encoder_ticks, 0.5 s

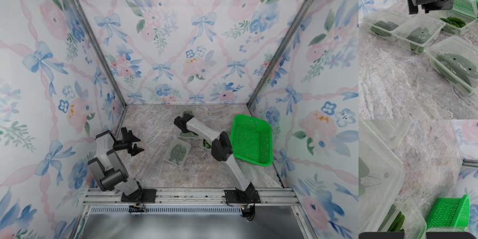R joints 44 141 131 -87 54 8, 391 -115 114, 51 -63 -58, 37 -45 82, 0. L joints 34 88 60 -74 65 104, 262 316 125, 42 -81 -41, -88 -47 0, 73. Camera -126 59 886, 62 1 -78, 1 -100 -1
2548,3654,3539,1062,2668,2139,0,2431,3048,2726,1204,2788,3226,73

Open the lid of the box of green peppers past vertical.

2519,3624,3450,1099,2677,2150,0,2431,3048,2726,1204,2788,3226,73
